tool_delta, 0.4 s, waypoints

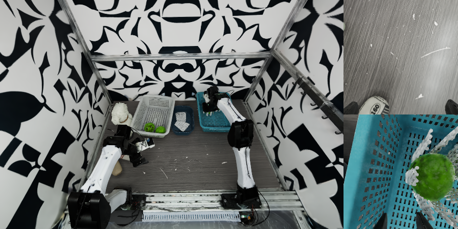R 252 806 698, -8 90 43, 98 0 19, 34. L -155 764 335, 47 87 17, 34 0 -94, 90. Camera 907, 0 78 63, 100 0 0

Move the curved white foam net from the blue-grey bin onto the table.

R504500455500499500501 L500500500500500500501
